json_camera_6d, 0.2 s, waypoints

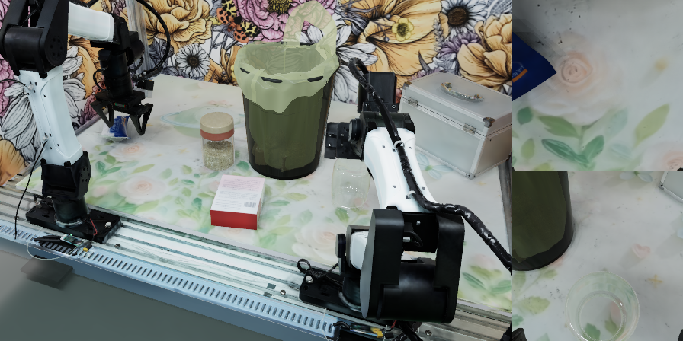R 202 -49 924, 7 3 100, 100 6 -7, 93. L -325 -111 1168, 0 83 56, 90 24 -37, 94. Camera 668, 0 -82 -57
{"right": {"position": [0.202, -0.049, 0.924], "rotation": [0.063, -0.998, 0.029, 0.996, 0.061, -0.070], "gripper": 0.093}, "left": {"position": [-0.325, -0.111, 1.168], "rotation": [0.440, -0.505, 0.743, 0.898, 0.245, -0.365], "gripper": 0.094}}

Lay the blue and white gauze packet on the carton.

{"right": {"position": [0.202, -0.048, 0.924], "rotation": [0.063, -0.998, 0.030, 0.996, 0.061, -0.070], "gripper": 0.094}, "left": {"position": [-0.343, -0.126, 1.192], "rotation": [0.218, -0.547, 0.808, 0.976, 0.125, -0.178], "gripper": 0.094}}
